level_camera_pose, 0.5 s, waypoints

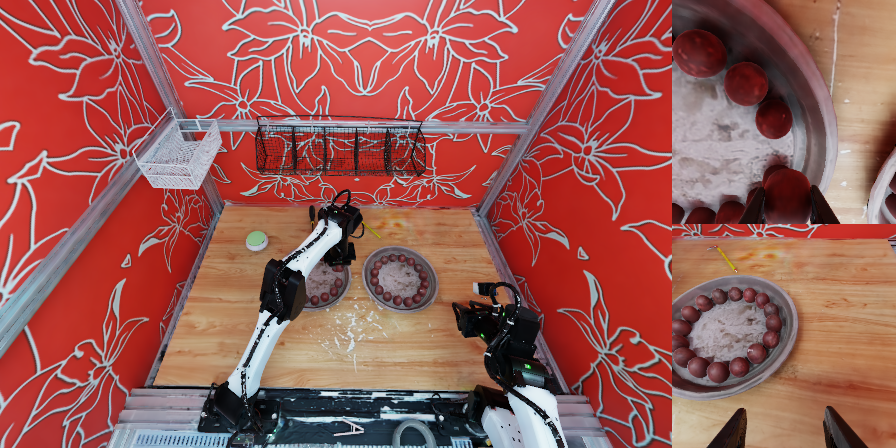R 367 726 338, -13 51 85, 99 7 12, 47. L 17 794 513, 3 100 4, 99 -4 10, 29. Camera 861, 0 75 66, 100 -1 0
R592681334487551585599507512047 L504699378503600504599496510029

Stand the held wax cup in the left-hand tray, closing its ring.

R592681335486551585599506512047 L504699379503600504599496510023
